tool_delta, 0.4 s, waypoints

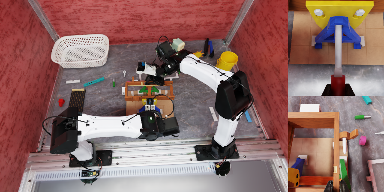R 0 681 462, -65 76 0, 0 0 100, 7. L 11 718 267, 0 84 54, 100 0 0, 18. Camera 831, -2 87 49, 100 2 0

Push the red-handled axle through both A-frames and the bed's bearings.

R500500500500500500493 L497504504499503496482
